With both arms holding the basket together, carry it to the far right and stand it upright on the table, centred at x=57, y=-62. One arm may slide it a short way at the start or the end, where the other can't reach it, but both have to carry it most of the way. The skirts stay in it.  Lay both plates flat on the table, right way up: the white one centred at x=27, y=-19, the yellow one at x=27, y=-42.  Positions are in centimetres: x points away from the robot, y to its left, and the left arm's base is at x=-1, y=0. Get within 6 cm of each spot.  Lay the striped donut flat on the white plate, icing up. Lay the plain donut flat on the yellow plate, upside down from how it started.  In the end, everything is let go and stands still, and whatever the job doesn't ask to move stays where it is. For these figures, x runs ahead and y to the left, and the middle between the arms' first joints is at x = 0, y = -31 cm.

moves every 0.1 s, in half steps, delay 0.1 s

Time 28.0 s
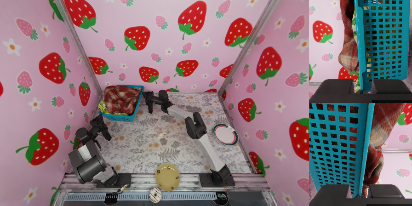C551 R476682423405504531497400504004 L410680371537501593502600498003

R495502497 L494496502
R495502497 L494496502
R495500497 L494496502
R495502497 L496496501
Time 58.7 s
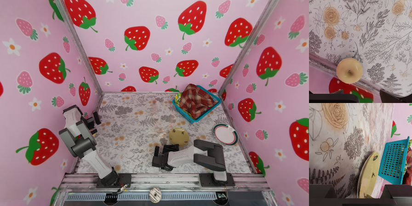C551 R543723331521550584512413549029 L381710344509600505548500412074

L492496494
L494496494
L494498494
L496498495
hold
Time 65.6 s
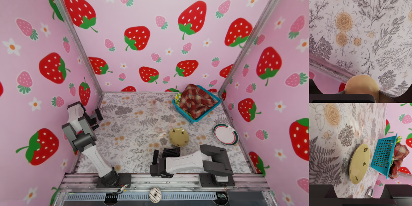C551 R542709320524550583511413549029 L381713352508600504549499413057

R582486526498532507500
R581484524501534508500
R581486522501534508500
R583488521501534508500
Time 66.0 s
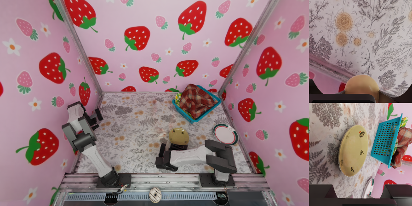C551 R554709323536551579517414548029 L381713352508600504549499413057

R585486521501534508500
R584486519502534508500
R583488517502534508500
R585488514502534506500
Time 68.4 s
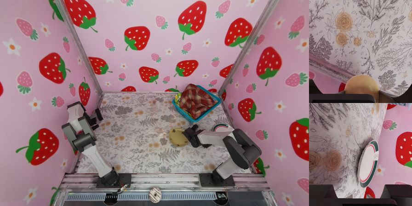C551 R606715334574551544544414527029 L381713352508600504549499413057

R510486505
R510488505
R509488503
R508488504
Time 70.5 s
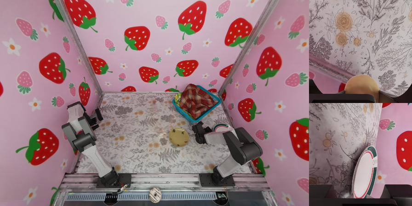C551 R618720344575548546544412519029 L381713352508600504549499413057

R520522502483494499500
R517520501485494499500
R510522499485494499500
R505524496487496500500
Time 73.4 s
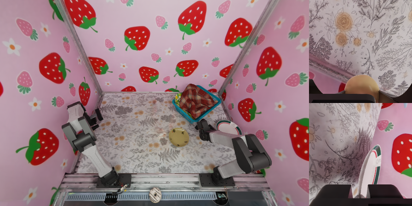C551 R620712345573551545543414528003 L381713352508600504549499413057

R434506459498468501498
R432514447496464501498
R431516445496464501498
R432516447499460503498
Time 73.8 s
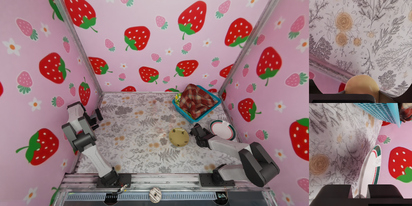C551 R609710340563551559536414537003 L381713352508600504549499413057

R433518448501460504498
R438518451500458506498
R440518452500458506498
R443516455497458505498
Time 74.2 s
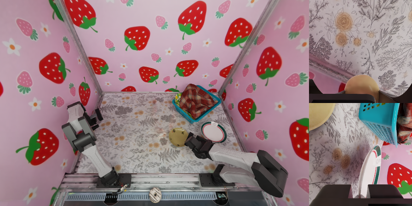C551 R596709333544552573526415545002 L381713352508600504549499413057

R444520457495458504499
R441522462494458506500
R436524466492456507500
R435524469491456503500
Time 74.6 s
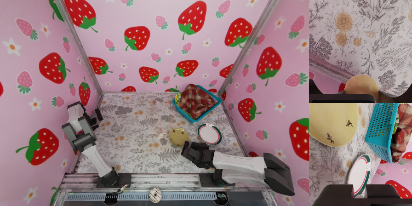C551 R584707329521552583517414549000 L381713352508600504549499413057

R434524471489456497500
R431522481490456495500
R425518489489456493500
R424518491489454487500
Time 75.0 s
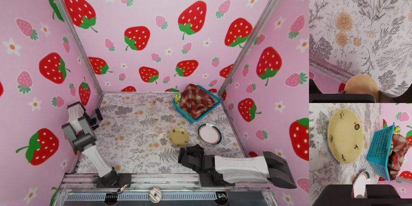C551 R571706327500550586510414550000 L381713352508600504549499413057

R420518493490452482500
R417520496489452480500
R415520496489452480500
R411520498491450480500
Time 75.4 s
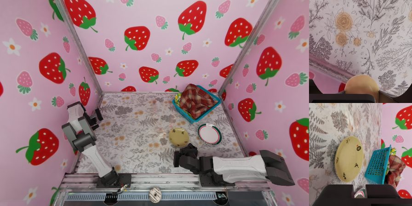C551 R558705328483549585501414550000 L381713352508600504549499413057

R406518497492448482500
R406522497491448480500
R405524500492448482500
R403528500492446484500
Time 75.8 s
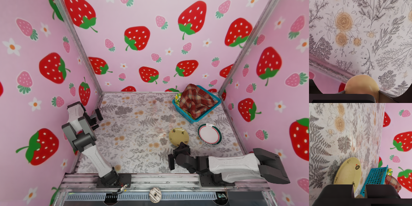C551 R544704330467549580488413548000 L381713352508600504549499413057

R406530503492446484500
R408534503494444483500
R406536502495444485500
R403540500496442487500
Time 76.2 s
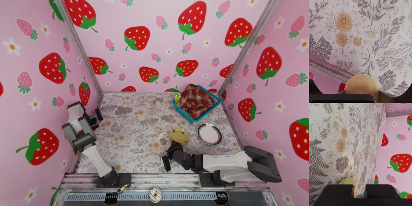C551 R530704333451549572477413543000 L381713352508600504549499413057

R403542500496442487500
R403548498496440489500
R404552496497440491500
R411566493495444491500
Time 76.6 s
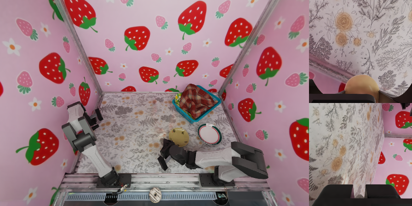C551 R516706337436548561467412534000 L381713352508600504549499413057

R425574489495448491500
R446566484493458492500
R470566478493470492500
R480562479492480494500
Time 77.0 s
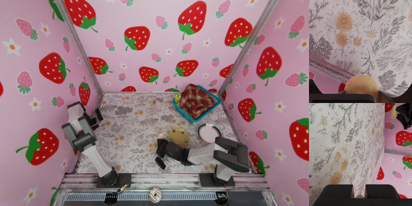C551 R506713339427548549460412526000 L381713352508600504549499413057

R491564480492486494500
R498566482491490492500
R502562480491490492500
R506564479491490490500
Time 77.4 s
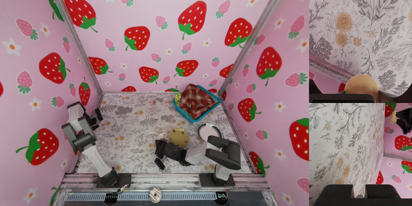C551 R504716339425546547460411524000 L381713352508600504549499413057

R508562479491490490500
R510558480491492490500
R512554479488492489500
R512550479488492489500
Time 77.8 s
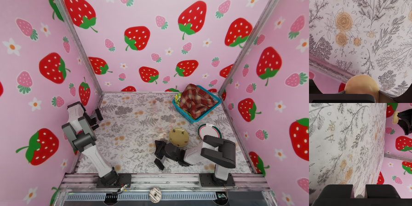C551 R503718339424546547460411523000 L381713352508600504549499413057

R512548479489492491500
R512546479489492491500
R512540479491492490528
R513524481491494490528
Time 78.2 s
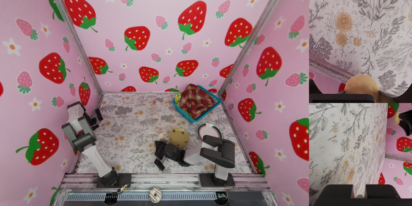C551 R503720338424547545459412524003 L381713352508600504549499413057

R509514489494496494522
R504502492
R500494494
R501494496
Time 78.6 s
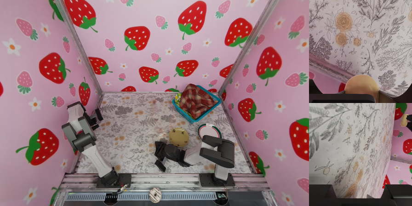C551 R505723337426552543455415526029 L381713352508600504549499413057

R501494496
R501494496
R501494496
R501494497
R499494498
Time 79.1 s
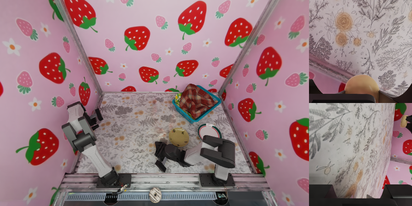C551 R505723336425552542455415526029 L381713352508600504549499413057

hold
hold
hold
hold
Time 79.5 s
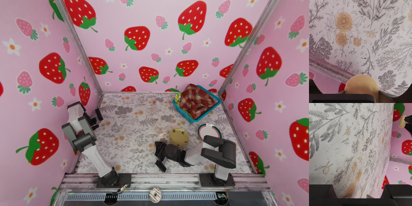C551 R505722336425551542455414525029 L381713352508600504549499413057

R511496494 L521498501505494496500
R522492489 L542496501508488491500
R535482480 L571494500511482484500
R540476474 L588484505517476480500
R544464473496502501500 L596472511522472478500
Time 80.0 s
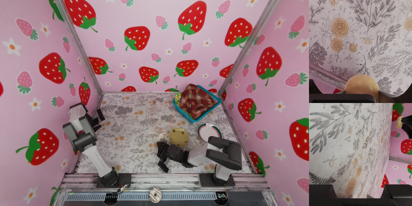C551 R509720334425551542455414525029 L387715351513599504553496416057

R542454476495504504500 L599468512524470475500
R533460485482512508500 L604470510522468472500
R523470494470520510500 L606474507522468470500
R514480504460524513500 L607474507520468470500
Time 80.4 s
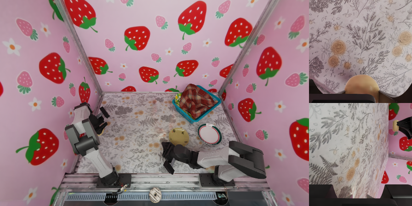C551 R517714331426554541456416532029 L401713353522596515564497423057

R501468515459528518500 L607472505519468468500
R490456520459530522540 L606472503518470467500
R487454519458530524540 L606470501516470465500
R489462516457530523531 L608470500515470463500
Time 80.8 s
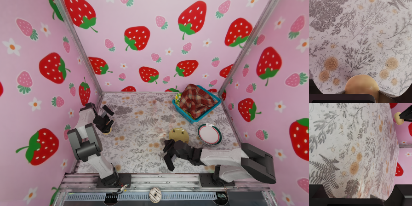C551 R521712332431561539464424555054 L416711355532591527573495432057

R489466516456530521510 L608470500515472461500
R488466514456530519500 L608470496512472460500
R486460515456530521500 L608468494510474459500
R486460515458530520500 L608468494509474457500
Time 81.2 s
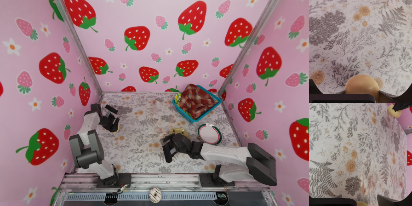C551 R522709334434566536479438575073 L431709356541583539580488441057

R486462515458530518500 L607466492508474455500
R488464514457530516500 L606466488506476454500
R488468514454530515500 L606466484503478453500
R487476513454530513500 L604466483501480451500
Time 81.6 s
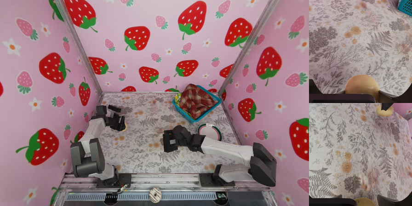C551 R523704335435569533494453588073 L444706358549572549583479448057

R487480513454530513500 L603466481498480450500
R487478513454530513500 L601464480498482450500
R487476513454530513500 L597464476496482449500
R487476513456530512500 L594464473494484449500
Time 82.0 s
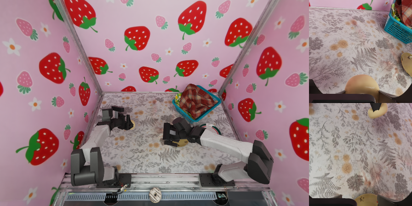C551 R524700337438574526513477597073 L462701359559555559581463454057

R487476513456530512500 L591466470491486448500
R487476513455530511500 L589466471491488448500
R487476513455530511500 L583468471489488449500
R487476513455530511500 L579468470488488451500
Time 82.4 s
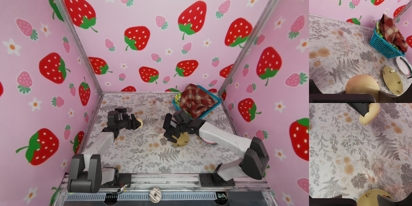C551 R525696338438576519529500596073 L477695359567538564572447455057

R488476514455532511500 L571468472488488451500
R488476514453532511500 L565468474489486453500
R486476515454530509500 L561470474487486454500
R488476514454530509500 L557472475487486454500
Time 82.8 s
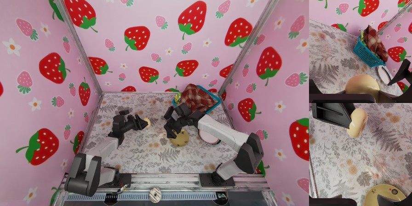C551 R526692340438578511544522587073 L491689356573520565558432455057

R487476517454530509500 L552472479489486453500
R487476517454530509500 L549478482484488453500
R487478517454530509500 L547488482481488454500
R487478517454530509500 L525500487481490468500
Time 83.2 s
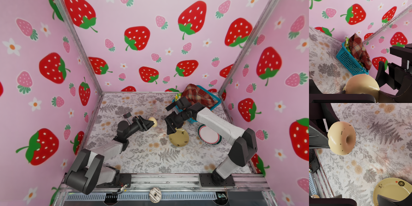C551 R526687341437578503556542571073 L502681352575500566541421455057

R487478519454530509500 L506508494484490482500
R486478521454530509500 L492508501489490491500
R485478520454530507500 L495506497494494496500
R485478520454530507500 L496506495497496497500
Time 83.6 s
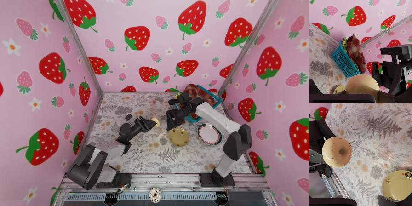C551 R526683343435576495564558550073 L504680352572498569534414461057

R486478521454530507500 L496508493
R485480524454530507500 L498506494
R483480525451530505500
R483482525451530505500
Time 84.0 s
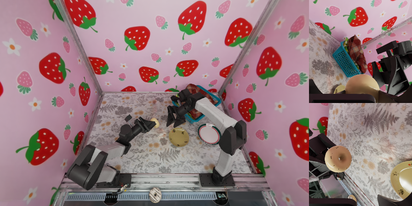C551 R526679345432572488569568525073 L504681352571498570534414463057

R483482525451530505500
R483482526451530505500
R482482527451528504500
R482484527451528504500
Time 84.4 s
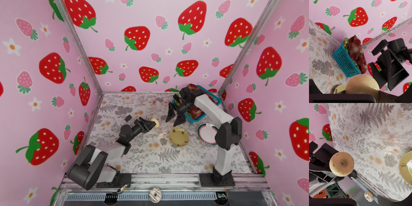C551 R524675347429568482569572497073 L504681352571498570534413463057

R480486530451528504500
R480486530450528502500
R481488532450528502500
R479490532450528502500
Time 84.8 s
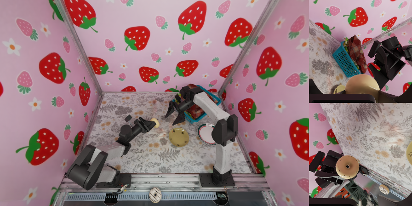C551 R523672350425562476566569470073 L504681352571498570534413463057

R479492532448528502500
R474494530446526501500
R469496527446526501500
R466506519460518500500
